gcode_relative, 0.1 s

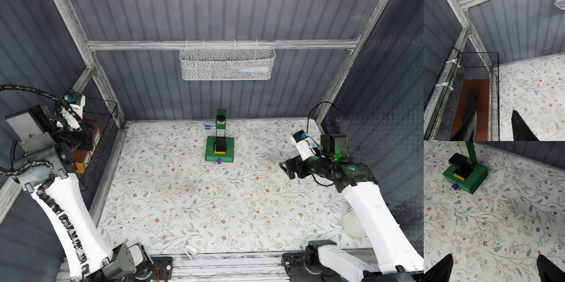R 296 -248 245, 64 30 -70, 42 -91 -1, 92. L 303 420 449, 89 13 -44, -1 -96 -29, 38. Camera -122 54 880, 63 -1 -77, -2 -100 -1

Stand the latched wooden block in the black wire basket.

M2
